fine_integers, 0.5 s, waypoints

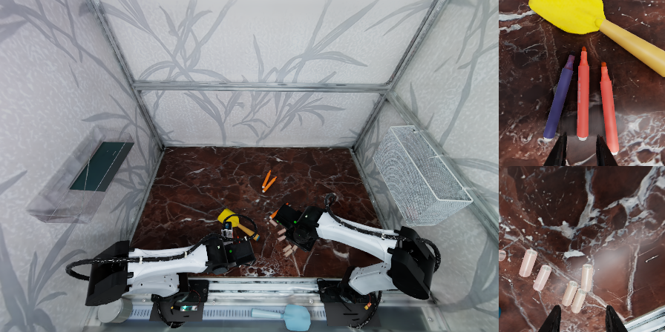R 164 -138 72, 12 -8 -99, -58 -82 -1, 41. L 122 136 64, 42 -1 -91, -2 -100 -1, 27. Camera -112 59 884, 63 0 -78, 0 -100 1
16419,-13762,7183,29532,-9406,2174,4120,12191,13597,6412,-30670,401,-6771,2739

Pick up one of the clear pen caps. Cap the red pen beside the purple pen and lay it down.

16235,-14407,4181,29661,-10414,41,4007,13146,13341,4091,-30678,777,-6775,2691
